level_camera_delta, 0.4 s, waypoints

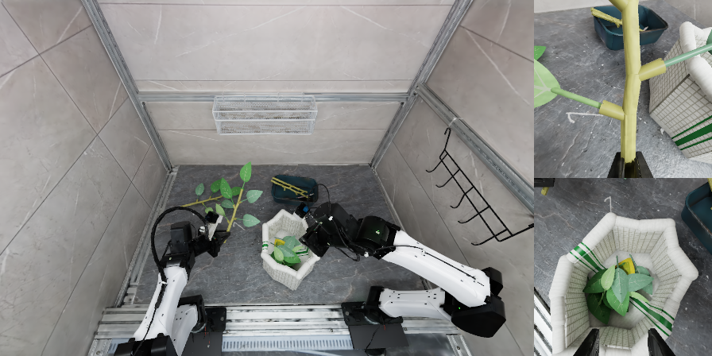R 132 653 316, -45 80 39, 66 1 75, 37. L -148 753 373, 64 47 61, 75 -21 -63, 9. Camera 902, 1 76 65, 100 -1 0

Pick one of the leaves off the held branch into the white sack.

R459493510500514527501 L500500500500500500491
